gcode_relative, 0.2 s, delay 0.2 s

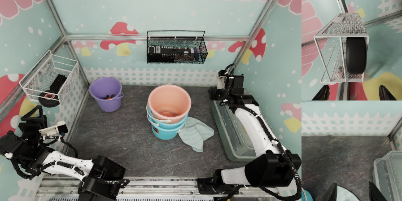R 415 -304 291, 81 -1 -58, 0 -100 1, 42. L 214 513 349, 99 14 4, 0 30 -95, 62. Camera -128 59 848, 64 -2 -77, 0 -100 2

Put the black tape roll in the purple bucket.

T1 G91 G1 X0.0 Y0.0 Z0.0 A0.0 B0.0 C0.0 S42.0
T2 G91 G1 X7.4 Y0.4 Z-1.5 A0.0 B0.0 C0.2 S62.8
